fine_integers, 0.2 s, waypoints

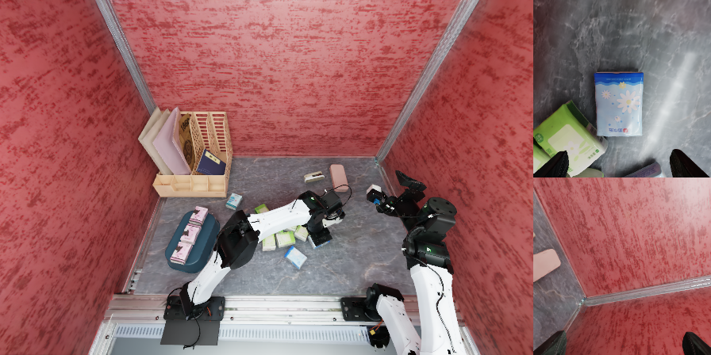R 300 -332 340, 99 6 -11, 13 -29 95, 82. L 244 -137 92, 8 -27 -96, -93 -37 3, 72. Camera -120 59 879, 63 0 -77, 1 -100 0
30037,-33175,34019,14992,11786,14002,8221,24378,-13747,9202,24377,-16532,3231,7239

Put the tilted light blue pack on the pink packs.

30036,-33166,34011,15011,11782,14012,8219,24369,-14239,8494,24650,-16600,3294,7348
